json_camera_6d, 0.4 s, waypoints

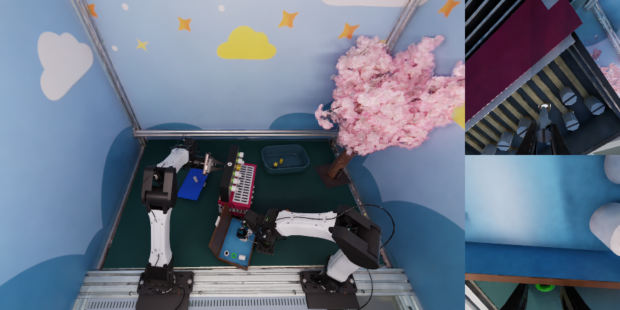R 130 379 847, 0 65 76, 25 -74 63, 34. L -38 52 923, 99 16 7, 15 -99 2, 15. Camera 903, 1 -65 -76
{"right": {"position": [0.130, 0.379, 0.847], "rotation": [-0.969, -0.188, 0.160, 0.247, -0.738, 0.628], "gripper": 0.034}, "left": {"position": [-0.038, 0.052, 0.923], "rotation": [-0.072, 0.009, 0.997, 0.155, -0.988, 0.020], "gripper": 0.015}}

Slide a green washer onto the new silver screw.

{"right": {"position": [0.130, 0.379, 0.847], "rotation": [-0.969, -0.187, 0.159, 0.246, -0.738, 0.628], "gripper": 0.034}, "left": {"position": [-0.037, 0.052, 0.925], "rotation": [-0.071, 0.008, 0.997, 0.156, -0.988, 0.019], "gripper": 0.009}}
